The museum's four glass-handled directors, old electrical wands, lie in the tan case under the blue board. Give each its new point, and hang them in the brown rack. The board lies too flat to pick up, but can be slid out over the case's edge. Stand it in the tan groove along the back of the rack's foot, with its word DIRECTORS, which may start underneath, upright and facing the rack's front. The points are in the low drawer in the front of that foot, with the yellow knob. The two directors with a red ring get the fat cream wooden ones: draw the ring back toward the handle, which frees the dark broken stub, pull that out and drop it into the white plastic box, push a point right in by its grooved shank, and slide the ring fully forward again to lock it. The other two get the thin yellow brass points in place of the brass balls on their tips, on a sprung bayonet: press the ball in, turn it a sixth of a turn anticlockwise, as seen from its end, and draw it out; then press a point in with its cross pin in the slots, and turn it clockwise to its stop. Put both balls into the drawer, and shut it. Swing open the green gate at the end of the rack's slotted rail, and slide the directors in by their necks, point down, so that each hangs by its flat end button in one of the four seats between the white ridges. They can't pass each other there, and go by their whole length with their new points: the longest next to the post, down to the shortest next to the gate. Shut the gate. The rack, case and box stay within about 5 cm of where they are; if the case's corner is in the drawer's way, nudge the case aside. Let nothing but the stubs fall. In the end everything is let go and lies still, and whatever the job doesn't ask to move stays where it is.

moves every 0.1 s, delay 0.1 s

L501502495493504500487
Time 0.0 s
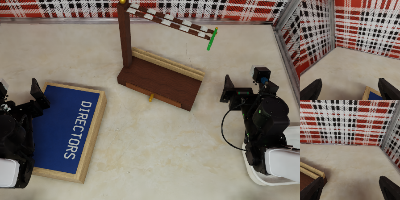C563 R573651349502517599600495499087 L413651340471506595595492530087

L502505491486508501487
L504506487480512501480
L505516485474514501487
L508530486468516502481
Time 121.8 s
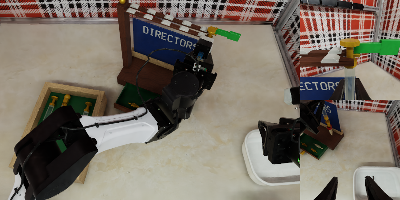C563 R571626302492565575599498511043 L542628356541495591591502459014

L481501511
L471496515
L463495518
L458495520
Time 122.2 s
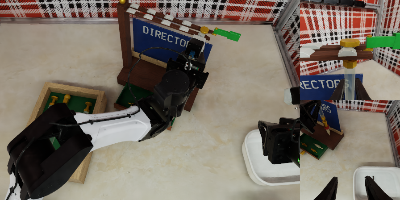C563 R571626302492565575599498511043 L534629359541496591591503459014

L459496520
L461497520
L462498519499501497490
L462499519499501497490
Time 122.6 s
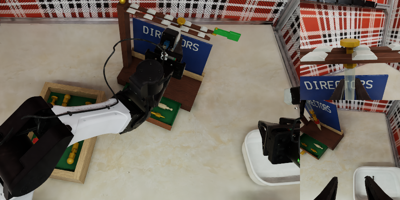C563 R571626302492565575599498511043 L521628365540496591592503460014

L462499519
L474499513
L478500512
L480501511
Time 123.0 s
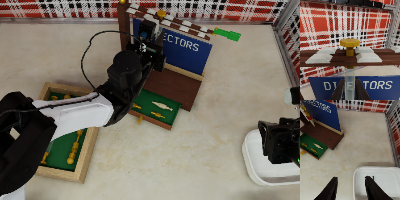C563 R571626302492565575599498511043 L511627369541495591591502459014

L478502511
L478501511
L481501510
L484501509
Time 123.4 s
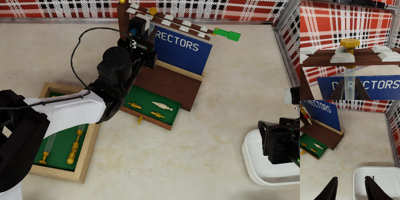C563 R571626302492565575599498511043 L506627372542495591591502458014

L486502508
L486502508
L488502507
L487502507499498498490
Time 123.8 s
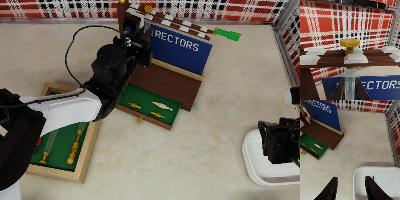C563 R571626302492565575599498511043 L504627373543495590590502457014

L486502508499497498490
L486502508499497498490
L489501506498497498490
L491502505498497499490
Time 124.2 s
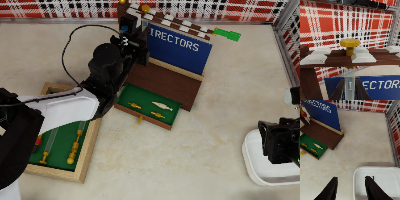C563 R571626302492565575599498511043 L502627373543495590590502457014

L491502505498497499490
L492502505498497499490
L493502504498497499490
L493502504498497499490
L493502504498497499490
